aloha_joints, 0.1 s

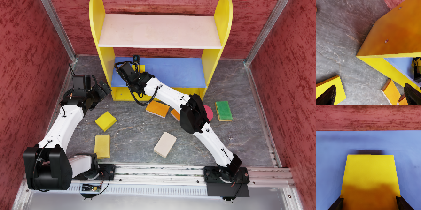R joints 52 144 136 -42 38 36, 459 121 158, 81 2 -59, 3 -100 0, 58. L joints 1 65 46 -27 8 -45, 326 283 173, 69 -13 -72, 44 -71 55, 91. Camera -191 22 923, 53 -1 -85, 2 -100 2
[0.015, 1.138, 0.801, -0.463, 0.139, -0.781, 1.00, 0.914, 2.506, 2.377, -0.725, 0.666, 0.633, 0.63]

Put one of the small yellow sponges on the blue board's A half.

[0.015, 1.138, 0.801, -0.463, 0.139, -0.781, 1.00, 0.914, 2.502, 2.380, -0.749, 0.664, 0.631, 0.52]
